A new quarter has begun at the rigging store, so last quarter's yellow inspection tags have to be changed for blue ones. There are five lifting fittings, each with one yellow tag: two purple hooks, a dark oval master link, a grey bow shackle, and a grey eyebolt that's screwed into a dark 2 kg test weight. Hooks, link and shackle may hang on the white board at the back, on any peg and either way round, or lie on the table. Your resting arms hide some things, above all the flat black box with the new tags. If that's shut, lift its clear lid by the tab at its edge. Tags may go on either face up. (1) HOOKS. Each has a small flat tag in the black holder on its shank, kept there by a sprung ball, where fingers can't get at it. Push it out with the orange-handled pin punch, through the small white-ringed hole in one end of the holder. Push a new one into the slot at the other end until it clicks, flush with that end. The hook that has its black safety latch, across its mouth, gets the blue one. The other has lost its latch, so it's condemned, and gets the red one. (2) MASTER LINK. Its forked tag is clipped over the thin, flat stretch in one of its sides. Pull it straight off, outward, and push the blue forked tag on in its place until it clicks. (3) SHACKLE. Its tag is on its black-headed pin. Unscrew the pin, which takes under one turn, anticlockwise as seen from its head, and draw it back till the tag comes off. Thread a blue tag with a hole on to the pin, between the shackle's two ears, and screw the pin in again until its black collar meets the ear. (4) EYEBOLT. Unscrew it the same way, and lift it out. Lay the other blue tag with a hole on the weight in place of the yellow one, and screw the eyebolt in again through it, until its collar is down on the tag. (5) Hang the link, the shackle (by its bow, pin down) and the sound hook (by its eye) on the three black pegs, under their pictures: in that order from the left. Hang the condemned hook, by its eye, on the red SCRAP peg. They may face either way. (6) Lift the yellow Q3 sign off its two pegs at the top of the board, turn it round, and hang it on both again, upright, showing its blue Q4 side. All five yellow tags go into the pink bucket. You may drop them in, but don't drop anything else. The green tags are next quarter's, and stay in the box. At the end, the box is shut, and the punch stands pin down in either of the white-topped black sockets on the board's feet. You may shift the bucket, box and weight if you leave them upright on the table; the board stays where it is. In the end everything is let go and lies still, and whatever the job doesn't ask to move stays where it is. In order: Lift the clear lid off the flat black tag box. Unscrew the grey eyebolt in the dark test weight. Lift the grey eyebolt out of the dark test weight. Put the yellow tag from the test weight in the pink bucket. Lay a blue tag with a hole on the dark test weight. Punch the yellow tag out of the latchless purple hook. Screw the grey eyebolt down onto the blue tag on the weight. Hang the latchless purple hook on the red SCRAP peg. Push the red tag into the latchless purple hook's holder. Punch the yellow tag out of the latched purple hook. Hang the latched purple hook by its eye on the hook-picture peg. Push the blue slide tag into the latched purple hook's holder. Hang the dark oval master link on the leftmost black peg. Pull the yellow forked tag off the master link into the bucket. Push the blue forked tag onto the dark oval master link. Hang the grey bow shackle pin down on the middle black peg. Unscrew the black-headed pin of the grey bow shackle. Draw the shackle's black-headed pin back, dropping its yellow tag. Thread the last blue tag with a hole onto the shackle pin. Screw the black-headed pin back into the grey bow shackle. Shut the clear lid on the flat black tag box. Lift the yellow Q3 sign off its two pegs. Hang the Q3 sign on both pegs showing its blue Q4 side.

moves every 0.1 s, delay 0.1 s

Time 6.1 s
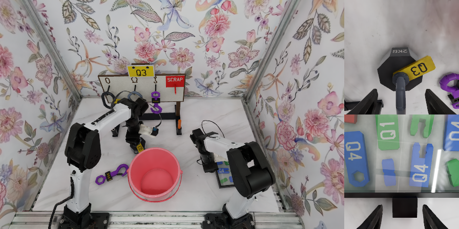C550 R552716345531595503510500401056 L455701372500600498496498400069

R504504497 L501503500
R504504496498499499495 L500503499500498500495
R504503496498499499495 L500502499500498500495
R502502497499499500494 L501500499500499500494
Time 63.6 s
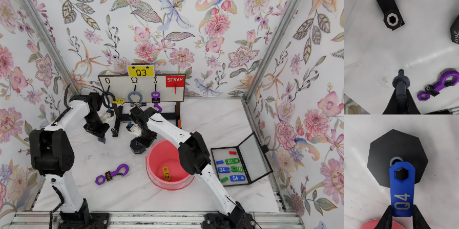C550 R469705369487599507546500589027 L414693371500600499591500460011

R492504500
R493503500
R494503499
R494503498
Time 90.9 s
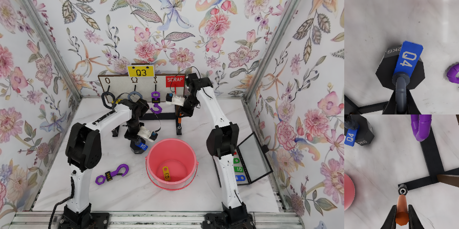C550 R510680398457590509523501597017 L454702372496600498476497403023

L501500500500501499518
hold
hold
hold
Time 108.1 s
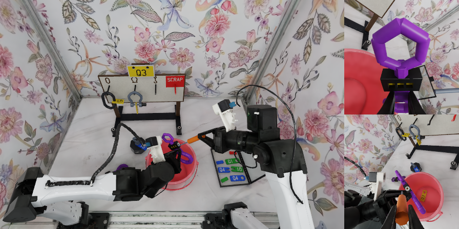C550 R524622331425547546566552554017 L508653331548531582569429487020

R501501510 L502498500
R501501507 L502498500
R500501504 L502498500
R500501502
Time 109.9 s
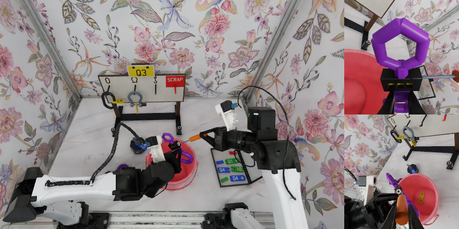C550 R526626335425545549566555551017 L508652331548531582569428486020

R498495496504497502490
R499495496503497501490
R499496496503498501490
R499496497503498501490
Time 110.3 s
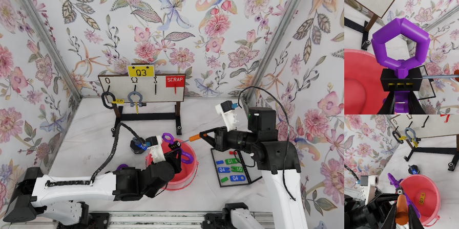C550 R526626335424543548565555553017 L508652331548531582569429486020

R499497497
hold
hold
R501501502
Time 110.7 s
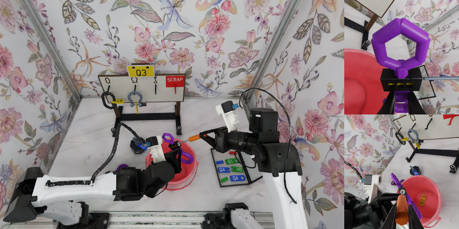C550 R526625334423542548564554555017 L509652331548531582569429486020

R501501502
hold
hold
hold
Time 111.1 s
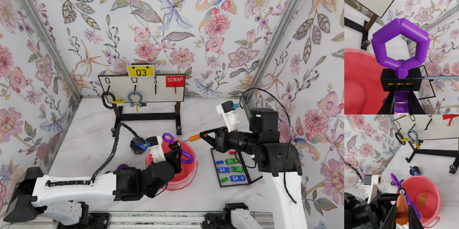C550 R526625334423541549564554555017 L509652331549531582568428486020

R499500499500500499490
R499499497500500498490
R499499497
hold
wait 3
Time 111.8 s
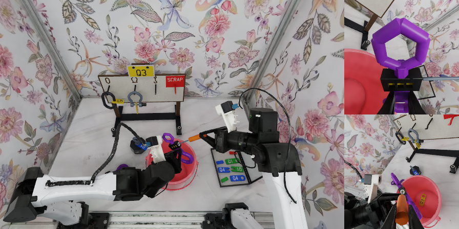C550 R526625334423542548564554555017 L509652331549531582568428486020

hold
hold
hold
hold
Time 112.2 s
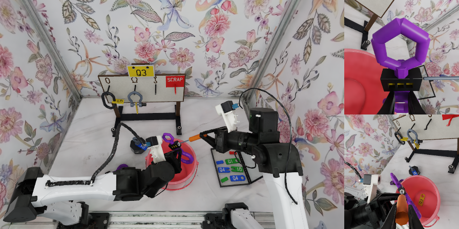C550 R526624333424543549565553555017 L509652331549531582568428486020

hold
hold
hold
hold
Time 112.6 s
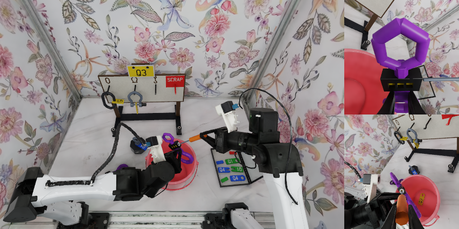C550 R526625333424543549565553555017 L509652331549531582568428486020

R498502501
R496504501
R495506502
R495509504
R497508505
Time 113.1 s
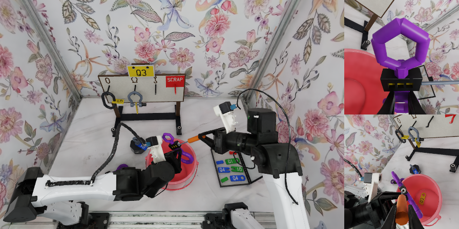C550 R525625332424543548565552556017 L508653331548531582569429487020

R498506505
R499505505
R500504505
R500504505
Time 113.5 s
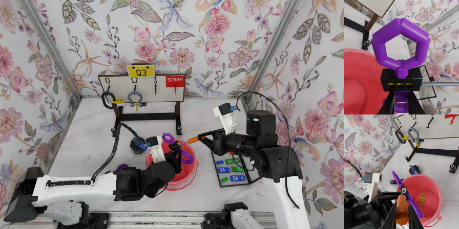C550 R524625332424543549565552556017 L508653331548531582569429487020

R500504505
R500505505
R500504504
R500503502 L501498499
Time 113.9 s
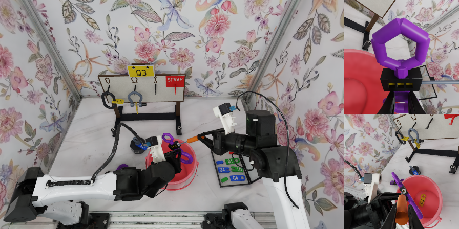C550 R524626333424542549565552556017 L508653332547532582570430487020

R500503501 L502497499
R500503501 L502498499
R500503501 L502498499
R500502500 L502498498
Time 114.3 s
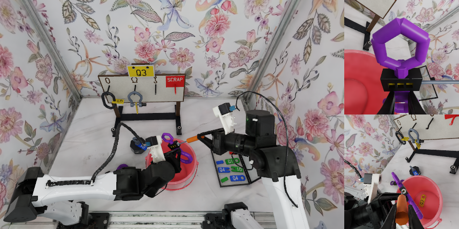C550 R524626333424542549564552556017 L508653332547532582570430487020

R500503500 L502498498
R503501500 L502498498
R505499501498501499490 L502498498
R506497500 L501498499
R506495498
R504492496 L496503501
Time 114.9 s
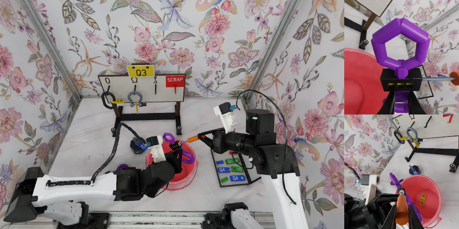C550 R525627334423543548564555553017 L510652331550530581567427486020

R504492495503500499490 L495504501500499503490
R503493495503500498490 L494505502500499504490
R503493496503500499490 L494505502500499504490
R502493496503500498490 L494505502500498504490
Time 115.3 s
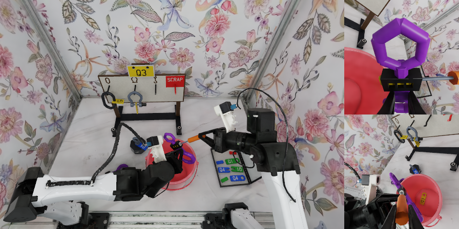C550 R525626334423543548564555553017 L510651331551530581566426485020

R502493496503501499490 L494504502500498503490
R502493496503501499490 L494504502500498503490
R501495497 L495503502
R501496499 L496502502
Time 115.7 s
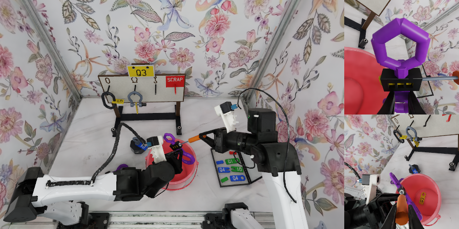C550 R526626334424544548565554553017 L509652331550531581568428486020

R500497500 L497501502
R500498499 L498500501
hold
hold
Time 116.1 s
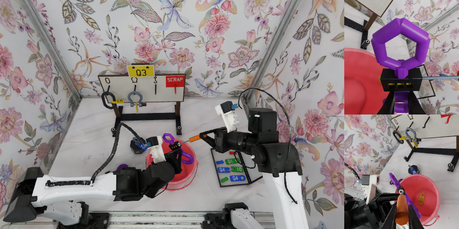C550 R526625334425544549566553553017 L509652331549531582569429486020

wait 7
R499499499
R498499498501500500490
R498499498
hold
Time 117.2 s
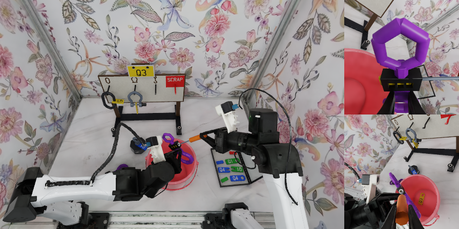C550 R526625333425543550566553554017 L509652331549531582569429486020

hold
R500501502
R500502503
R500502503
R500502502
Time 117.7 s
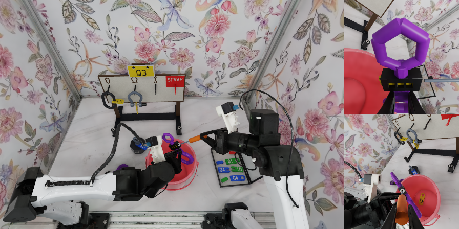C550 R526624333425543550566552554017 L509652331549531582569429486020

R500502502
R500502501
R500502501
hold
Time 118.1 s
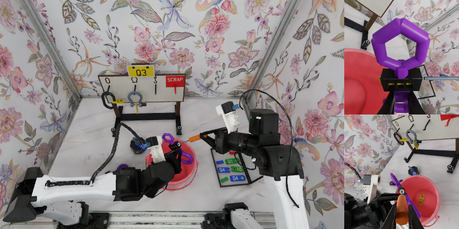C550 R526624333425543550566552554017 L509652331549531582569429486020

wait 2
R498502500
R497504500
R496506500
R496505501500501501490
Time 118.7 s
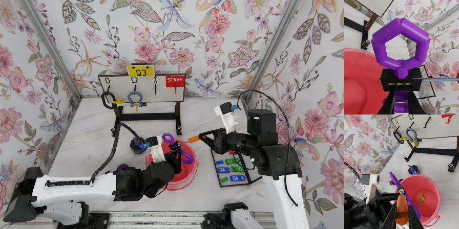C550 R525626333425543549566553554017 L508653331549531582569429486020

R498503501
hold
hold
hold
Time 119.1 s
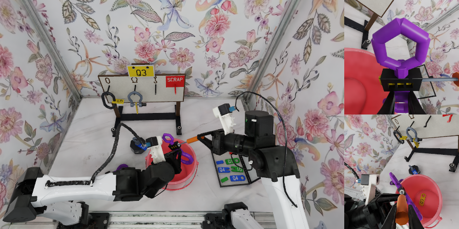C550 R524627333425543550566553553017 L508653331549531582569429486020

hold
hold
hold
hold
